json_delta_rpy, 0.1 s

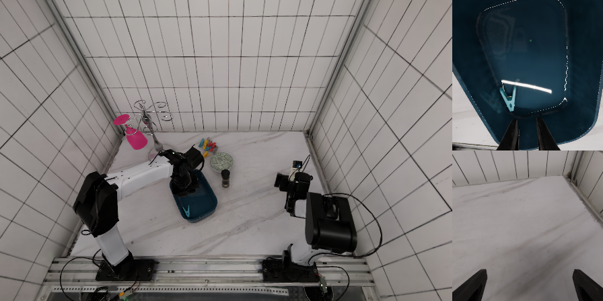R 376 -357 83, 89 -7 -44, -11 -99 -7, 93. L 272 90 106, 6 -5 -100, 30 -95 6, 18. Camera -145 -74 870, 65 1 -76, 1 -100 -1

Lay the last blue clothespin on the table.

{"left": {"position": {"x": 0.8, "y": -0.5, "z": 0.0}, "rotation": {"roll": -0.1, "pitch": -0.2, "yaw": 0.1}, "grip": 0.18}}
